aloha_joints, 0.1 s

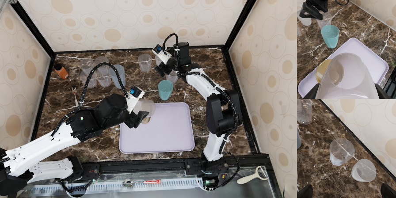R joints 16 107 81 -8 -18 -32, 505 -115 192, 67 50 -55, 71 -64 29, 93. L joints -59 70 64 -32 -5 -11, 202 -7 271, 48 -64 -60, -74 -66 10, 68. Camera -101 -38 942, 46 -1 -89, -4 -100 -1
[-1.021, 1.219, 1.123, -0.553, -0.092, -0.196, 0.73, 0.272, 1.874, 1.408, -0.147, -0.309, -0.563, 0.99]

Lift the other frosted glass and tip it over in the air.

[-1.107, 1.393, 1.381, -0.930, -0.197, -0.382, 0.29, 0.232, 2.060, 1.681, -0.432, -0.270, -0.433, 0.99]
